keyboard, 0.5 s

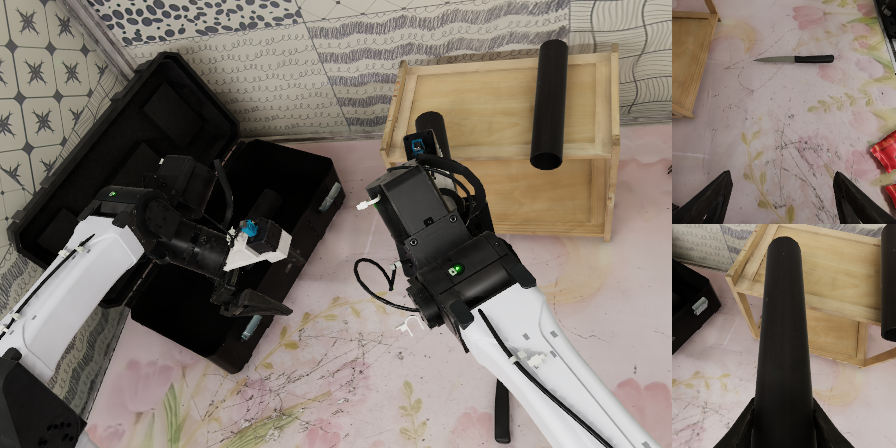R -55 601 403, -2 66 75, 100 -3 6, 37. L -281 670 390, 69 71 -15, -19 -1 -98, 75. Camera 866, -25 79 56, 95 30 0

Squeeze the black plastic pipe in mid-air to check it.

R> a41 f53 s33 k3 q35 l2 x37
